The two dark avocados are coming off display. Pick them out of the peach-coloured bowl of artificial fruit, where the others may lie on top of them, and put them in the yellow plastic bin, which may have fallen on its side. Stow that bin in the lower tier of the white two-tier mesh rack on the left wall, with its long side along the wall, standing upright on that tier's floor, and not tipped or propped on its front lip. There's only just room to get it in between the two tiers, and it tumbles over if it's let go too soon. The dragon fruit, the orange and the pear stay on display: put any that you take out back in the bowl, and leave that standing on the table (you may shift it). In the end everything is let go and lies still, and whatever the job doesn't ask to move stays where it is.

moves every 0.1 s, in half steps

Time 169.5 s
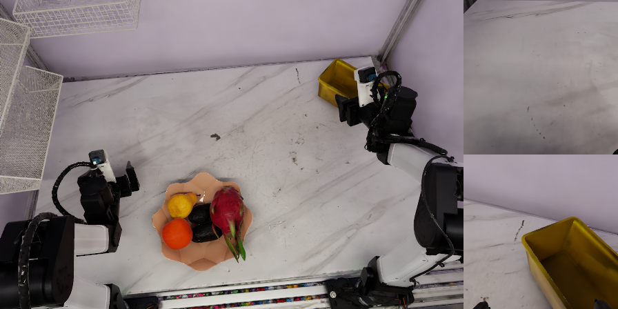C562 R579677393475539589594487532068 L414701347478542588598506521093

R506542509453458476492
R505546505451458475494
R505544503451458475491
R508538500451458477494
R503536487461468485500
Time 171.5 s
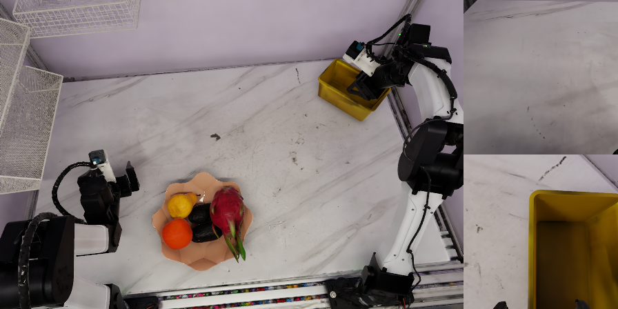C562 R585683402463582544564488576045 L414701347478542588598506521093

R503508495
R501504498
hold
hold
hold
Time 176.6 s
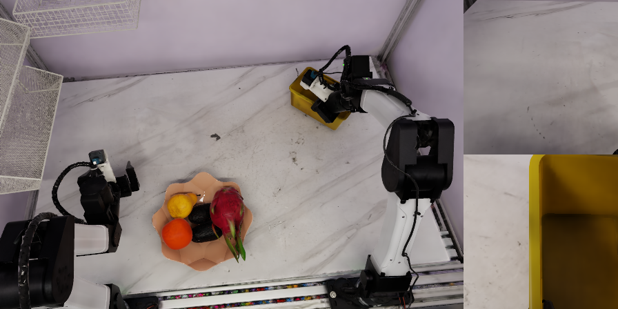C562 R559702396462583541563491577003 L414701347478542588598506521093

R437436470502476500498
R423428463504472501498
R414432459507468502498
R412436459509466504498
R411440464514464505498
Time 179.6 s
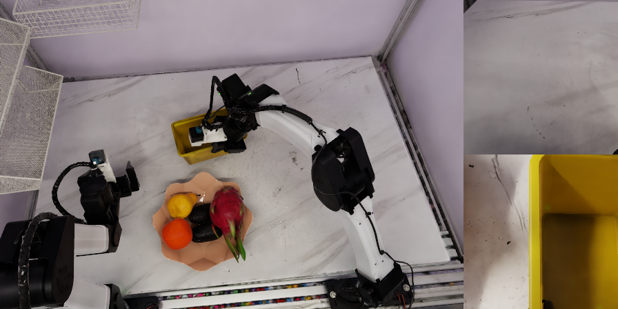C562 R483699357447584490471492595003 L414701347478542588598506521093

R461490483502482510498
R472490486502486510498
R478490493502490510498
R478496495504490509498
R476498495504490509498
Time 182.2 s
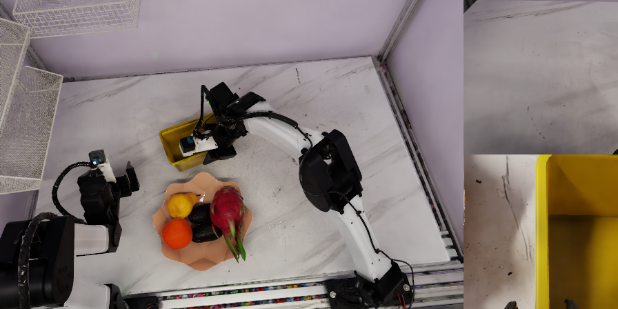C562 R477704354445582486462490592032 L414701347478542588598506521093

R503496503
R500490508
R503464505
R509442504
R516404500
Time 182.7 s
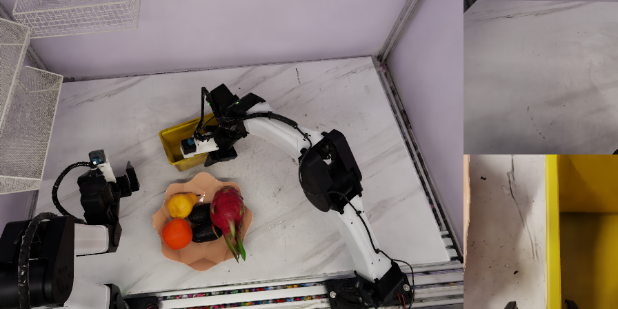C562 R478704353446583484461492592032 L414701347478542588598506521093

R520366497505506503500
R523354476507520504505
R528360454507534504505
R533396439504548501507
R521428440506554499500
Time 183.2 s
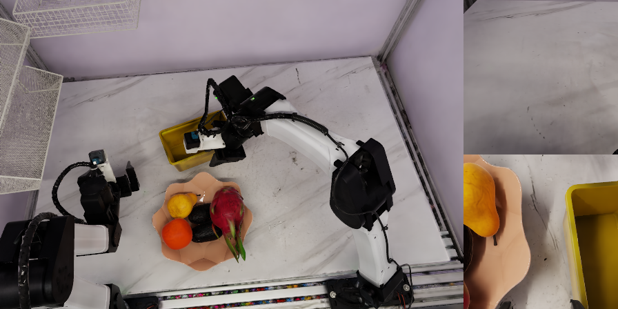C562 R483684343445583491474494596040 L414701347478542588598506521093

R510454448508558498506
R509464459508562498500
R511460467510566500506
R511452471513568501500
R514448472513568503506
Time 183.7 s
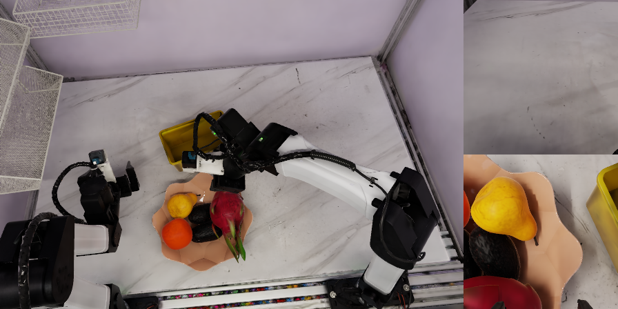C562 R486681327450586507505495600049 L414701347478542588598506521093

R515450470511570504500
R518454471511570502506
R520456471511570502500
R522458470511572502506
R529460466510572500500
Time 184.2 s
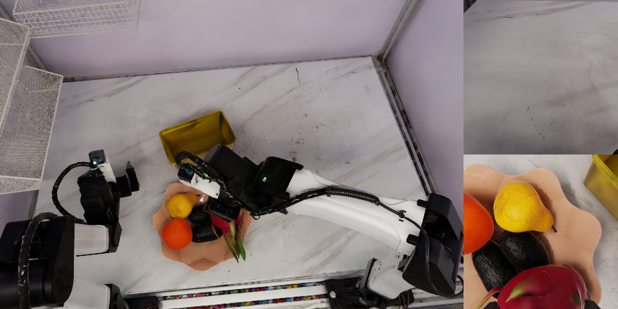C562 R487677315457587524537492593058 L414701347478542588598506521093

R533460465510574500506
R537460465510574500500
R539456466510574500506
R535446467511574504505
R533440467514574505507
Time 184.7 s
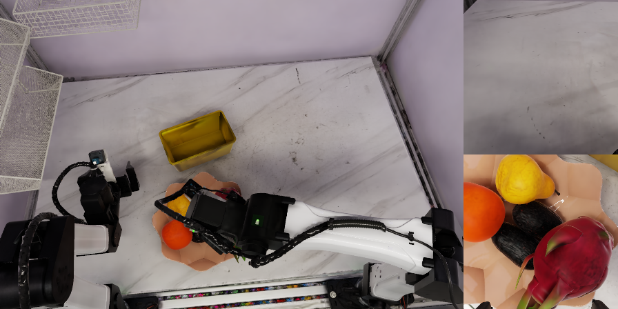C562 R490673301472589537566490574067 L414701347478542588598506521093

R533448465513572503500
R530466487512556499500
R531474491512552497500
R531474493514548497500
R524468490514544499500
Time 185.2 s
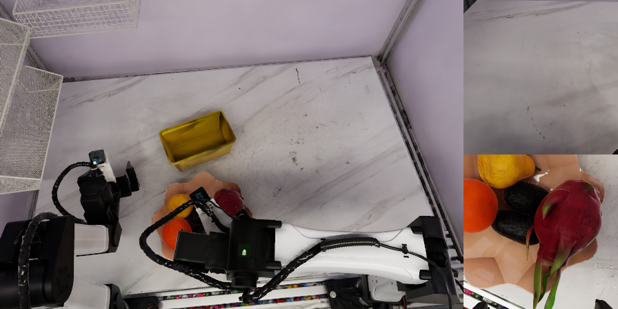C562 R493670292485589543584489552070 L414701347478542588598506521093

R520470489515534501500
R522472499515530501507
R520474506515526501507
R514472505515524501500
R511472504515520501500
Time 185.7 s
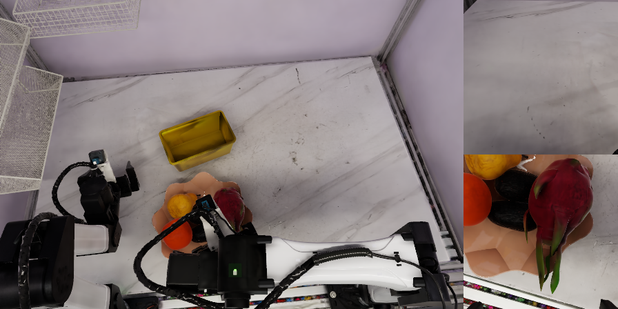C562 R495668287492589545591488540077 L414701347478542588598506521093

R511474504515520501500
R511474504516518498500
R510476508516514500500
R508478515516510500500
R509478519515506501500
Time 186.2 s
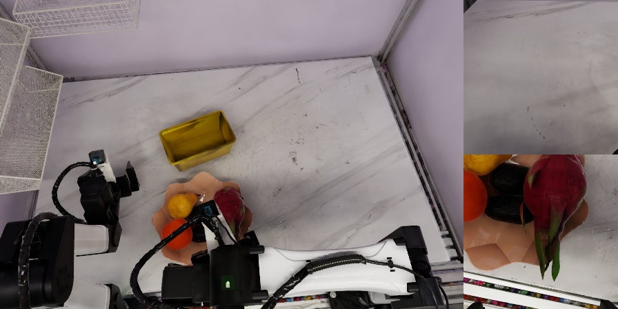C562 R496668284496589545594488533077 L414701347478542588598506521093

R505478521515506501500
R503478522515504501500
R501478522515502501500
R501482520515502501500
R502488516510502500500
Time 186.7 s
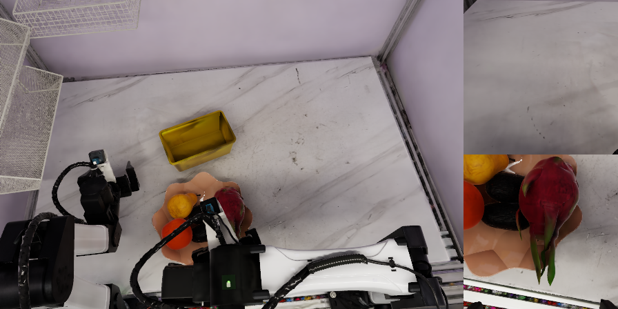C562 R497665286496587549594487531077 L414701347478542588598506521093

R500492510506500501500
R499496506
R500498502
hold
hold
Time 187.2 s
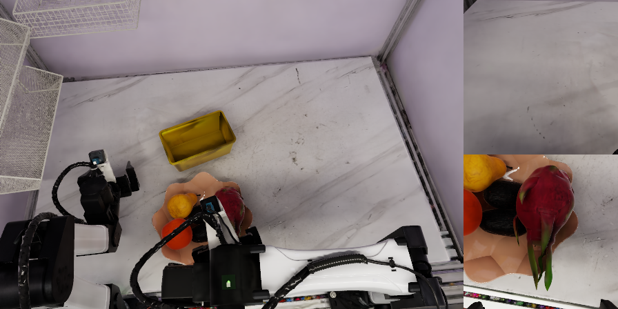C562 R497665287497586551594486530077 L414701347478542588598506521093

hold
R501524504498500499500
R502546508497502497500
R505574511495502495500
R506586515495502495500
R502586516493502498500
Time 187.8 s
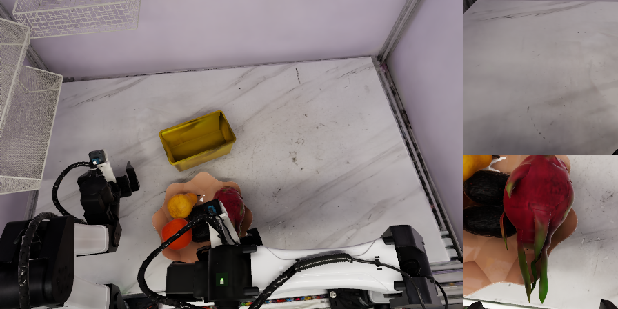C562 R499675289502586552594480529077 L414701347478542588598506521093

R494584520492500502500
R489584523491500506500
R488568519491498506500
R488562519493498506500
R485554516493496506500
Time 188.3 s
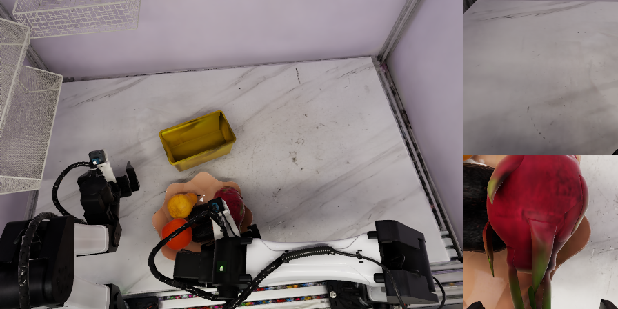C562 R499688295502586551594481528077 L414701347478542588598506521093

R490556517493496504500
R493548512494498501500
R492544510494498501500
R493540506494498501500
R498538507494498499500
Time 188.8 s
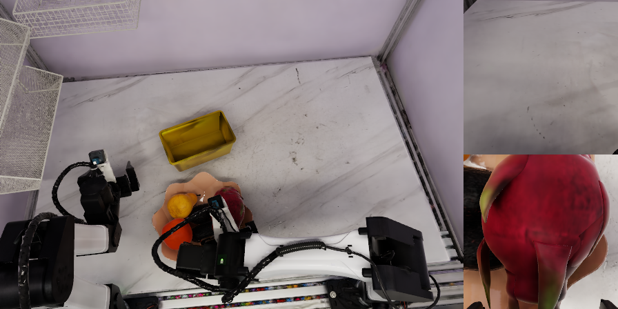C562 R498694298501586551594483528077 L414701347478542588598506521093

R499536506494498499500
R501536504494498499500
R503536503493498498500
R502532501493498498500
R500530500493498498500
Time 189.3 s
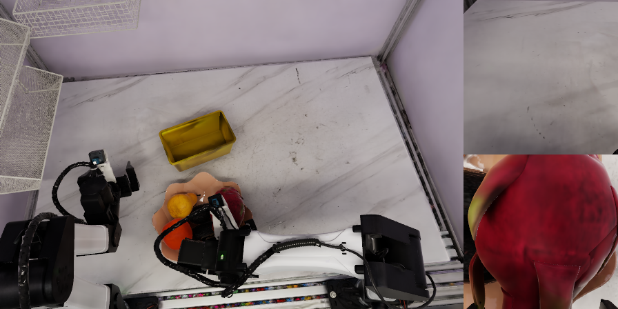C562 R498697300500586551594483528077 L414701347478542588598506521093

R501526498493498498500
R503524497493498498500
R505522497493500498493
R505522495493500498493
R505520495493500498486
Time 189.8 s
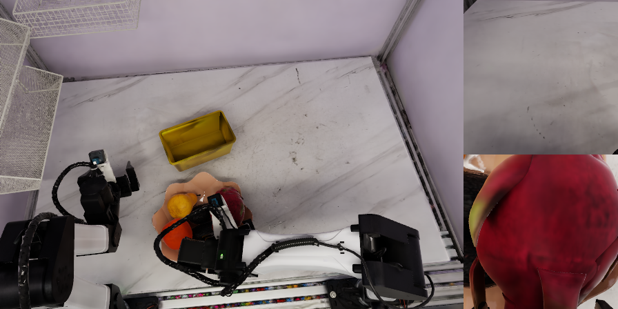C562 R497698300500586551594483529068 L414701347478542588598506521093

R507520494493500498486
R505518495493500498486
R503510497496500499486
R500504498498498500486
R500500498498498500486
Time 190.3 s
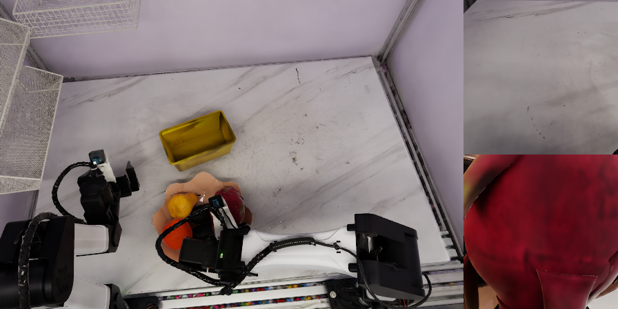C562 R498700300501587548594483529042 L414701347478542588598506521093

R500498500500500500486
R500498500500500500486
R500498500500500500486
R500498500500500500486
R500498500500500500493
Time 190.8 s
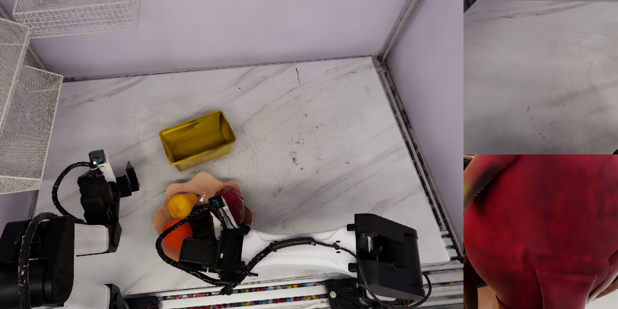C562 R498700300501588548594483529038 L414701347478542588598506521093

R500498500500500500493
R500498500500500500493
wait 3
R500476500 L517488492493510504500
R500456500 L535474483487520507500
R500428500 L550460476480528511500
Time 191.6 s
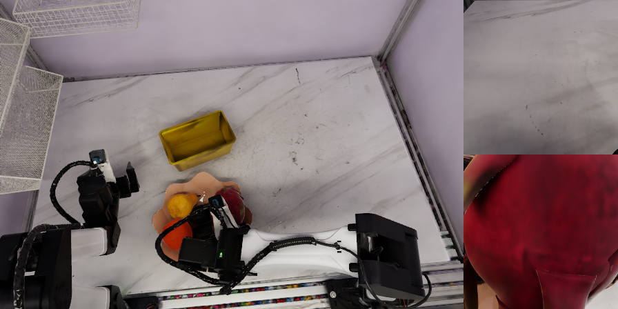C562 R498699299502588548594482530038 L416697345481543588598508518093

R499404502 L561462471474534512500
R501406504 L553486473470530511500
R518404514503506503490 L551502465463530511500
R535408525502512501490 L552510461460532512500
R538418530502514500490 L551502463465530510500
